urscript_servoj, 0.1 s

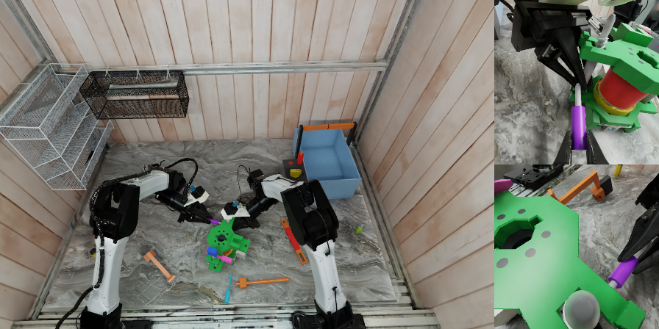R joints 23 126 84 -52 -59 -96, 296 -22 58, -38 77 -52, 90 44 0, 12. L joints -15 138 98 -74 67 101, 331 53 61, -40 -84 -36, -91 33 25, 13. Camera -115 -96 903, 63 1 -78, -2 -100 -3
servoj([0.4100, 2.1966, 1.4653, -0.9134, -1.0211, -1.6721]) # right
rq_move(223) # right
servoj([-0.2586, 2.4147, 1.7176, -1.2912, 1.1717, 1.7557]) # left
rq_move(219) # left

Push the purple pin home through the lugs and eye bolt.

servoj([0.4084, 2.1968, 1.4638, -0.9177, -1.0431, -1.6663]) # right
rq_move(255) # right
servoj([-0.2530, 2.4371, 1.6838, -1.2550, 1.1104, 1.7315]) # left
rq_move(255) # left
